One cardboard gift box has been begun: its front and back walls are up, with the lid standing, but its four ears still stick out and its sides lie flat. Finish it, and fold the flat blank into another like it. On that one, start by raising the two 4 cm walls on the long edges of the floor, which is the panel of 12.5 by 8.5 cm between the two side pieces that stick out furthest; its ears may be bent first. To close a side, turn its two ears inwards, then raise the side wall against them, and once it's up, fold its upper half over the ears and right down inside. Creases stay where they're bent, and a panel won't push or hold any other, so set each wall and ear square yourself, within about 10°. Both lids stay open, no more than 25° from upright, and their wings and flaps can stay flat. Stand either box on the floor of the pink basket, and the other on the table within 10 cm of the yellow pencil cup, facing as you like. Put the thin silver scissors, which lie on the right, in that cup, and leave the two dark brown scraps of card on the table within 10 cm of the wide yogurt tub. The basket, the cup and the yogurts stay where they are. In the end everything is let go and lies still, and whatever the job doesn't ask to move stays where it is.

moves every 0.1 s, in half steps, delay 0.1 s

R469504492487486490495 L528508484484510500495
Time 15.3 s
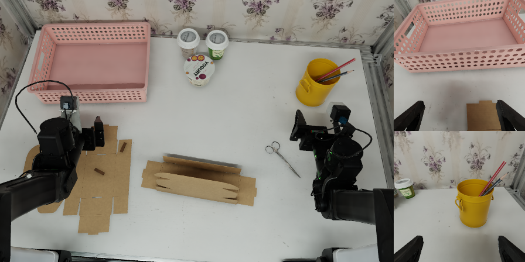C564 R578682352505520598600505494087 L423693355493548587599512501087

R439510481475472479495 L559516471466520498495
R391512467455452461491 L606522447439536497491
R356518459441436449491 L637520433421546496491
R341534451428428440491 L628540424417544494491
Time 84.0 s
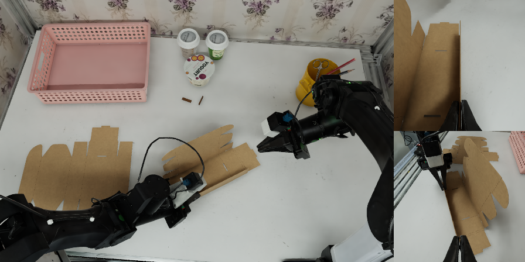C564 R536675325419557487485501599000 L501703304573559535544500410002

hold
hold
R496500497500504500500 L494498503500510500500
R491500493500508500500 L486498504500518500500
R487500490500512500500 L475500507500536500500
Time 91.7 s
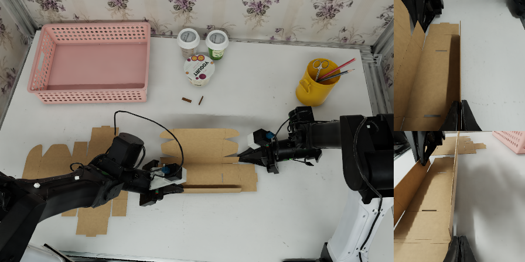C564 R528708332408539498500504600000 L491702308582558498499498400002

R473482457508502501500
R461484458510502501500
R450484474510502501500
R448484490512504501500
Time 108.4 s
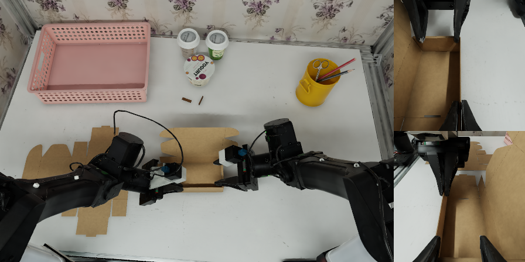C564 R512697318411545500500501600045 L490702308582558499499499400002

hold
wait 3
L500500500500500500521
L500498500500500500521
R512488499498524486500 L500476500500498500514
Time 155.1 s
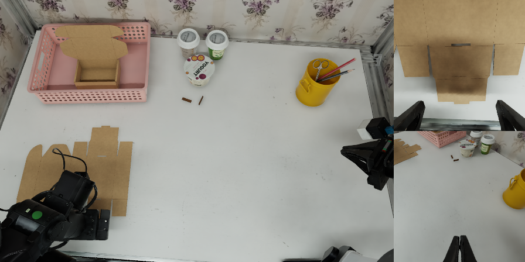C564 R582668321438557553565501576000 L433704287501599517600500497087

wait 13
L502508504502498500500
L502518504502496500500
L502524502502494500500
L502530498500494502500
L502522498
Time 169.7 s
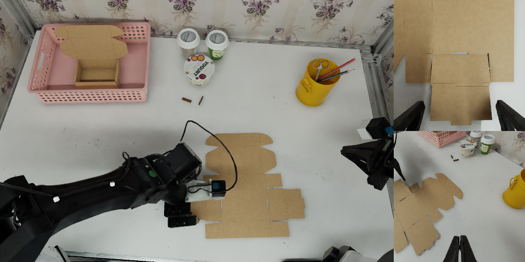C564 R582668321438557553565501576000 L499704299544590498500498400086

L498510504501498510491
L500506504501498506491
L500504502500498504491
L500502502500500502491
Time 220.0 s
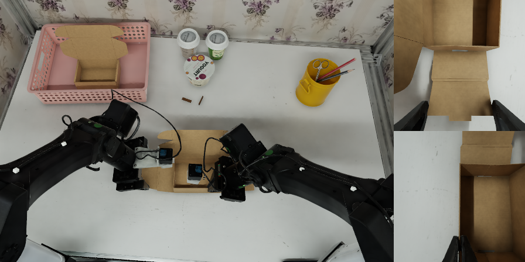C564 R508703309448586499500502600001 L468701319538592498498498400076

L508486501499500494500
L504494502
hold
hold
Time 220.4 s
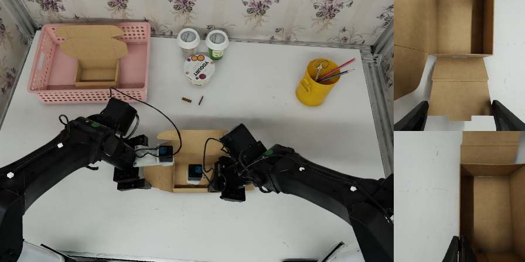C564 R508703309448586499500501600001 L470698319542591498499498400076

L496504500
L496504500
L496504500
L498504500
L498504500
L498504500
L498504500
L498504500
L498504500
L498504500
L498504500
L498504500
L498504500
L498504500500500500514
L498502500500500500511
L500502504502500500508
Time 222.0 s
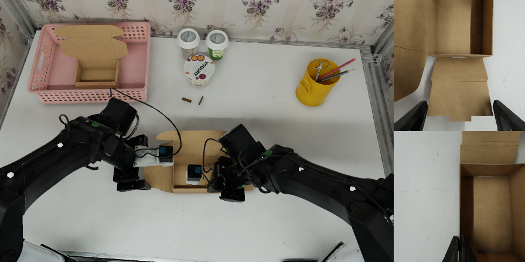C564 R508703309448586499500501600001 L470699318541591497499497400083

R502498504 L503498508
R502498504 L503498510506500497500
L503498510506500497500
L477484509505500493500
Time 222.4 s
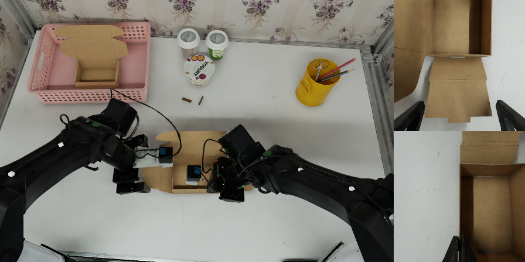C564 R508703309448585499499501600001 L469699318541591496499496400087

L450472504503500492500
L444484501502500468500
L453500492503504445500
L484524488505508425500
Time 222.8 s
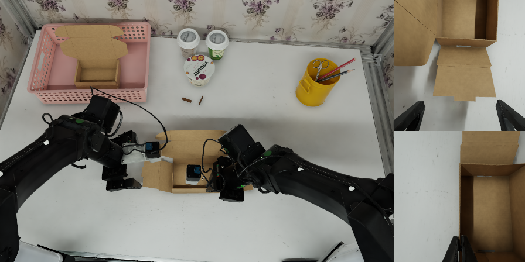C564 R507703309448585499500501600001 L462698320547588498503496400087

L513534494510512414500
L541528503514512416495
L552516510517510423495
L558494515519508443491
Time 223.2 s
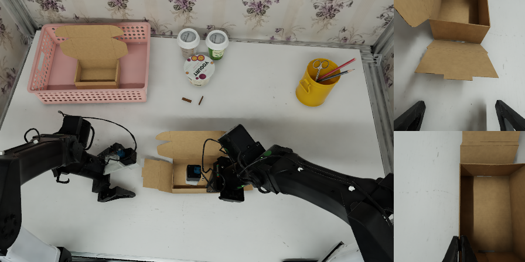C564 R508703309448585499500501600001 L460708316575566495503490401084

L559482519519506459491
L558480513515504476491
L559480507508502483491
L561478505503500488491
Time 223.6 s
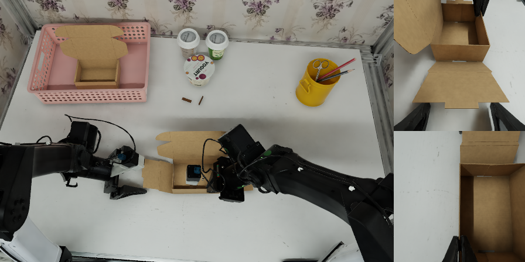C564 R508703309448586498499502600001 L468708318585553497498498400071

L561474507501498492491
L563470504501496492491
L561468505503496494491
L547472508503494496491
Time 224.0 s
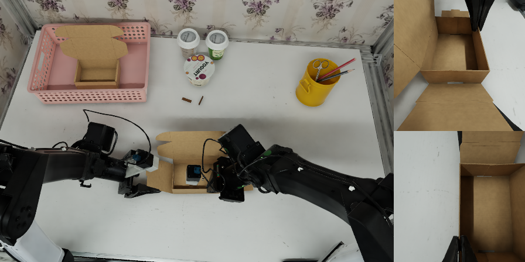C564 R508703309448586498499502600001 L477707316586550495496496400057

L536478514506494497491
L520480514506494499492
L509482511506494499495
L493464507506496499500
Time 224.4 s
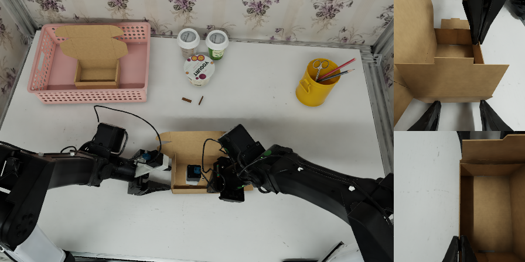C564 R508703309448586498499502600001 L483705316587549495497495400046

L482448504506496499500
L486432504506498497500
L495424505505500495500
L521440504505502491500
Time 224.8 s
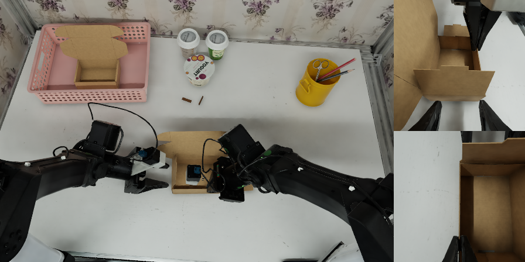C564 R508703309448586498499502600001 L481699316587549497499496400045

L540456501505502489500
L550484500503502488500
L553500504503500488500
L537512508503498490500
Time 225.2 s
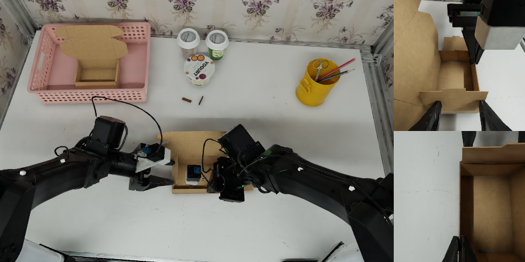C564 R508703309448586498499502600001 L486694316589546497498497400045

L523518509501496494500
L513508510505496495500
L507498511506498497500
L505496509506498497500
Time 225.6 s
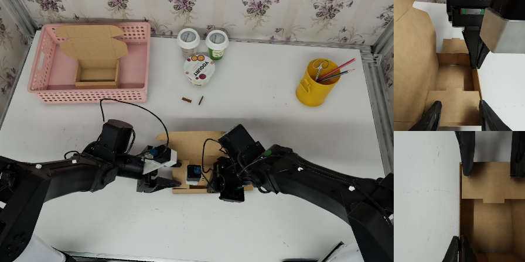C564 R508703309448586498499502600001 L490697316590544496498496400045

L505498507
L503498506
L502500504
hold
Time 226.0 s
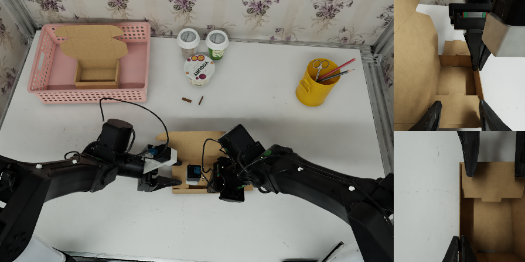C564 R508703309448586498499502600001 L490696317590543497499497400045

hold
hold
hold
hold
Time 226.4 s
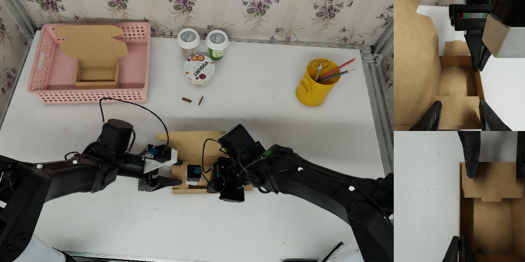C564 R508703309448586498499502600001 L490696317590543498499498400045

hold
hold
R500498500500500502522
R500498500500500502522
R500474500500500502515 L490488499499476512500
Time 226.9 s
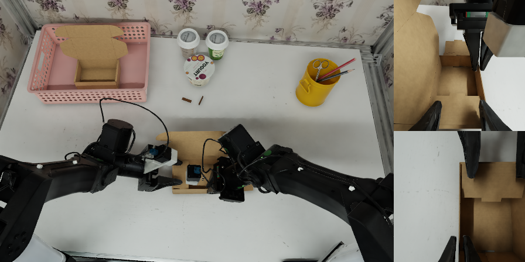C564 R508703309448586498499502600021 L490697317590543498499498400045

R500452500 L478474501497452525500
R540444499 L477468509495420529500
R583446500 L477466529493396527500
R619498516496500521540 L475486543487378526500
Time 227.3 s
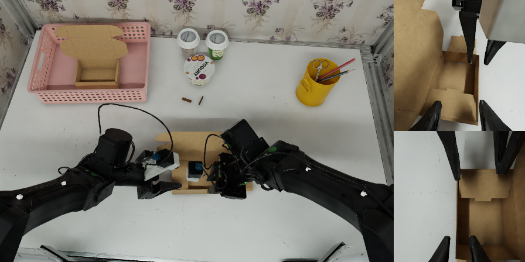C564 R510696310447585501500499600022 L489694314584553515518498402045

R628550527493496539540 L465496557485366524500
R614582524490490550540 L459498559484366520506
R582572526499484557527 L456494556486368514506
R530532514510480547518 L460482555491374509500
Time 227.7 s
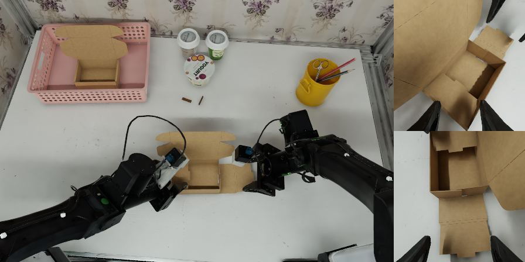C564 R533703318435576502510506599076 L489696314558567547565497424048

R498504500514480533505 L459486547491378507500
R483488490511482521500 L456494538491380507500
R486490488503490512500 L453496528491382509500
R490496487499494508500 L456516519497412508500
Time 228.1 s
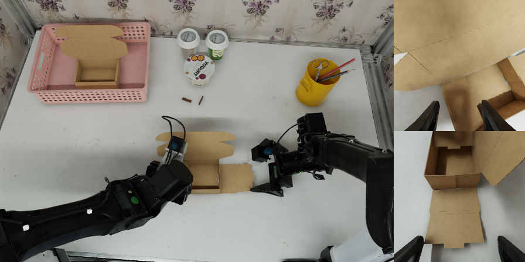C564 R536705320424565501502500600086 L489696319524574563595497467050

R493500489495496505500 L455536514501442506500
R495502489494498503500 L455544508505468505500
R497504490494500501500 L467538508507482505500
R497504492 L483516510508488503495
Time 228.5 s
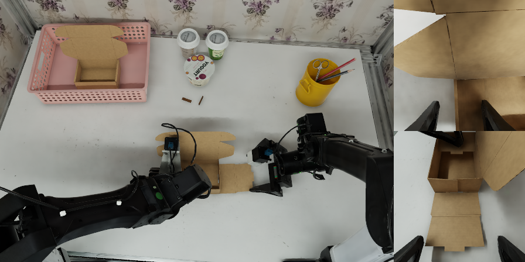C564 R535705320422563501500499600086 L485704319503577564600500495050

R499504494 L492498513508492501495
R499504494 L494488515508492501491
R502504496 L492486513508494501491
R502504496 L492488513508494503491
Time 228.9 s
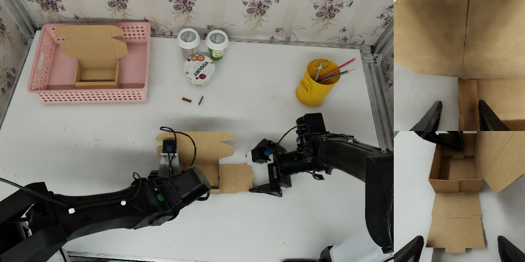C564 R535705320422563500500499600086 L485705320503577564600500496041

R502504496 L492488513508494503492
R502502496 L493488511506496503494
R502502496 L495492507
L498494504
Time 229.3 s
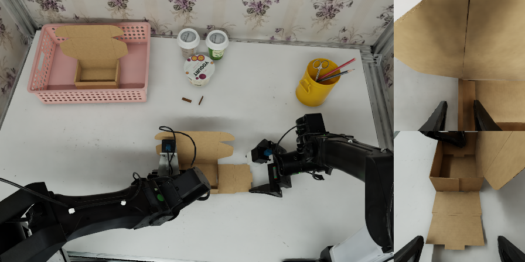C564 R535705320422563500500500600086 L484704321501575566600501498031

L500494502
L502496502
L502496500500500500495
L502496500500500498495
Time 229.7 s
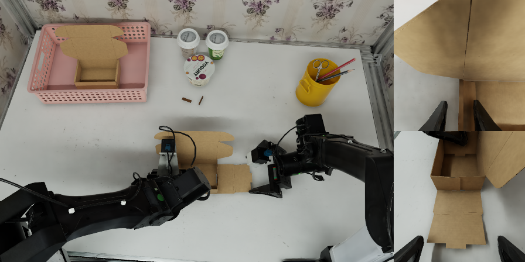C564 R535705319422563499500501600086 L484704321500574567600502498029

L502498500500500498491
L500500500500500498491
L502500500500500498491
L502498500500500498491
